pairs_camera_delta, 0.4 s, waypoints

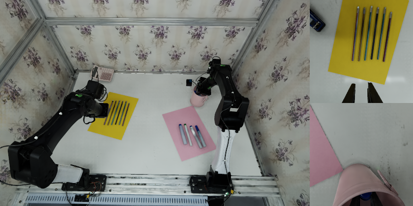R 254 -65 981, -32 35 88, 9 -91 39, 13. L -265 52 829, 0 24 97, 100 2 -1, 15. Camera 868, 1 -57 -82

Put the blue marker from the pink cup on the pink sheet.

R: position x=-2 y=-24 z=-34 rotation rx=+0.7 ry=+0.3 rz=-0.2 grip=-4 | L: position x=+0 y=+0 z=+0 rotation rx=-0.1 ry=+0.0 rz=+0.0 grip=+1
